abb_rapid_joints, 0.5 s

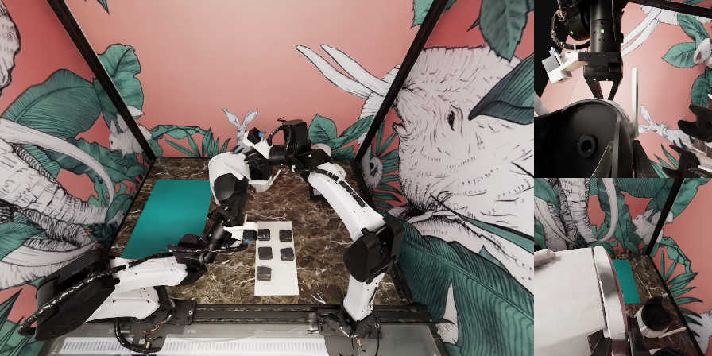R joints 30 109 111 -28 -49 -32, 390 56 347, 16 94 -30, 98 -11 18, 14. L joints -51 76 19 78 -24 85, 275 71 279, 85 -41 32, 17 -36 -92, 16. Camera -56 -34 795, 64 3 -77, 6 -100 1
T_ROB_R: MoveAbsJ [29.6,109.2,110.7,-27.9,-48.5,-32.1], vmax, fine, tool0;
T_ROB_R: g_MoveTo 13.7;
T_ROB_L: MoveAbsJ [-51.0,76.4,19.4,78.3,-24.2,85.3], vmax, fine, tool0;
T_ROB_L: g_MoveTo 16.4;

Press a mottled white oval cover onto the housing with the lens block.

T_ROB_R: MoveAbsJ [30.0,108.8,110.6,-28.9,-50.8,-32.6], vmax, fine, tool0;
T_ROB_R: g_MoveTo 23.8;
T_ROB_L: MoveAbsJ [-49.5,76.9,19.2,78.4,-23.9,84.5], vmax, fine, tool0;
T_ROB_L: g_MoveTo 0.0;
